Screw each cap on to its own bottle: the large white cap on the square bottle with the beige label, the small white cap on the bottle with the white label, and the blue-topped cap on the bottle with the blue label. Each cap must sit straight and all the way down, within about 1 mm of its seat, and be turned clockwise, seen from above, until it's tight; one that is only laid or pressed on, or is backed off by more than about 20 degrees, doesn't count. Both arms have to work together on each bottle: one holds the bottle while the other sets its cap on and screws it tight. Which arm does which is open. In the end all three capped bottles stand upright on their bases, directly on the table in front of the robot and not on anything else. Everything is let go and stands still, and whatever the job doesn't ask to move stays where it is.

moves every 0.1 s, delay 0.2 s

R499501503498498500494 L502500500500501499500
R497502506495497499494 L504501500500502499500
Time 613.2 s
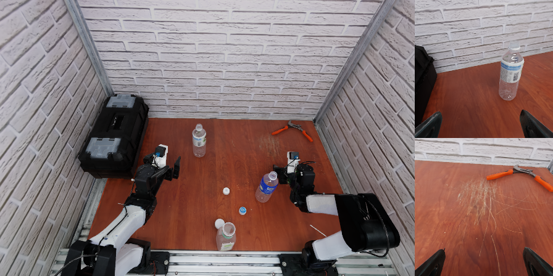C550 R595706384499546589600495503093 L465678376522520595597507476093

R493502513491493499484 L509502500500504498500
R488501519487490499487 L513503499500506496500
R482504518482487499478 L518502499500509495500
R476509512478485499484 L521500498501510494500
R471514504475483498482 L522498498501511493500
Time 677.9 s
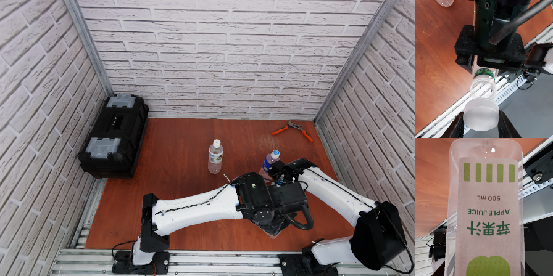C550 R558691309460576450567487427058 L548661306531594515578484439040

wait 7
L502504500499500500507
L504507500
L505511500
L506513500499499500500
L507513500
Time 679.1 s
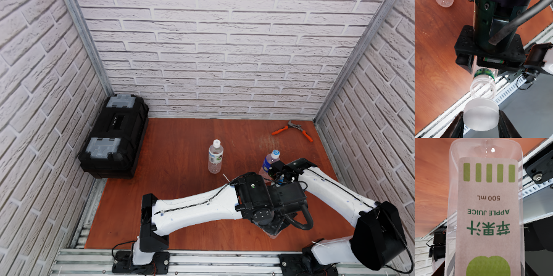C550 R558691309460576450567487427058 L549662306531594515578484439040

L507511500
L508515501
L510519503
L510521503
R499498498 L509525503
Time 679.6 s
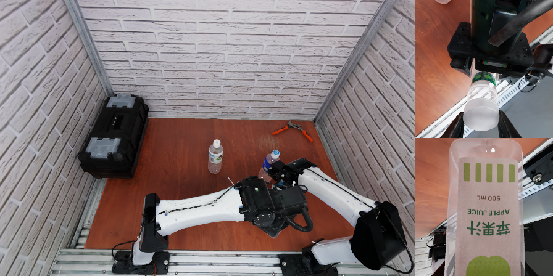C550 R558692310460577450567487427058 L551667306532593516578484439040

R498498498 L507521500
R498497498 L505515498498502502500
R497496497498502502490 L504514498498503502500
R497496497498502501490 L504514498498503502500
R497496497498502501490 L504514498499504502500
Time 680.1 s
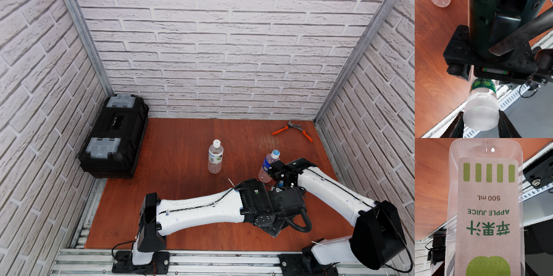C550 R559692310462578451568487427058 L552670307533593517578484440040

R497496497498502501490 L504514498499504503500
R497497497 L504513498501510504500
R497497497 L504513499503515505500
R497497497 L504513499505519506500
R498497497 L504513498506521506500
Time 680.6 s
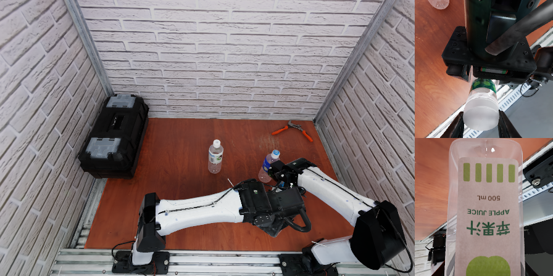C550 R559692310461578451567487427058 L552670308533593517574486434040

R498497497 L504513498506522506500
R498497497 L505513498506523506500
R498497498 L505513498509530508500
R498498498 L505514498512536509500
R499498498 L504512498518552512500
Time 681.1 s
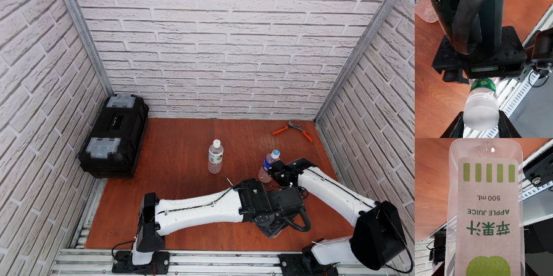C550 R559692310461578451566486426058 L551669308533593517555496417040

R499498498 L504510498523566514500
R499499499 L503508498527577516500
L502507498529582517500
L503508498528577516500
R502501500 L504509499526571515500
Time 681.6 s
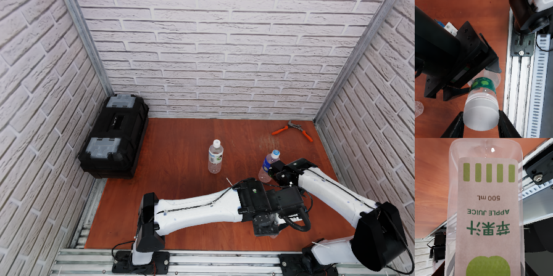C550 R558691309459577450566487426058 L551669308534593517486523404040

R502502501 L504509499518550511500
R503502501 L504510500511532508500
R503502501 L505510500507520506500
R503502501 L505510500504513505500
R503502501 L505510499503509504500
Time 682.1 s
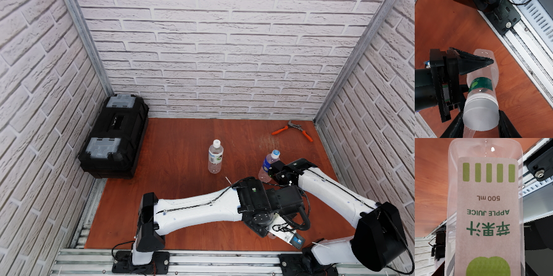C550 R557691309458576450565487425058 L550668308534593516437535431040

R503502501 L505510499502507504500
R503502501 L505509499501505503500
R502502500 L504509500501503502500
R502502500 L503509500500502502500
R502502500 L503509500
